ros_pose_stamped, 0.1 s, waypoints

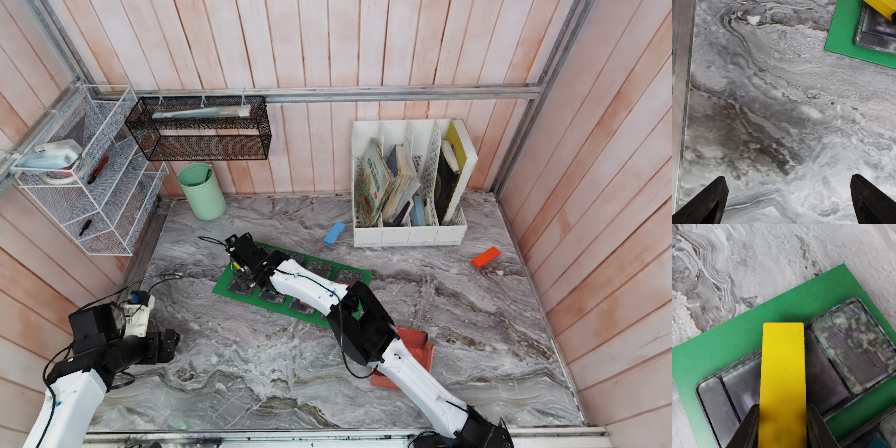R 463 155 35, 49 36 -79, 60 -80 1, 29. L 274 346 100, 56 -6 -82, -11 -99 0, 89. Camera -77 -55 889, 63 -4 -78, -9 -100 -2
right_pose: {position: {x: 0.4630, y: 0.1552, z: 0.0350}, orientation: {x: -0.896, y: -0.304, z: -0.309, w: 0.098}}
right_gripper: {position: 0.0291}
left_pose: {position: {x: 0.2740, y: 0.3463, z: 0.1000}, orientation: {x: 0.954, y: -0.053, z: 0.296, w: 0.016}}
left_gripper: {position: 0.0886}

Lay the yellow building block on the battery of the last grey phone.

right_pose: {position: {x: 0.4629, y: 0.1548, z: 0.0294}, orientation: {x: -0.894, y: -0.304, z: -0.313, w: 0.099}}
right_gripper: {position: 0.0153}
left_pose: {position: {x: 0.2738, y: 0.3468, z: 0.1004}, orientation: {x: 0.954, y: -0.052, z: 0.294, w: 0.015}}
left_gripper: {position: 0.0899}
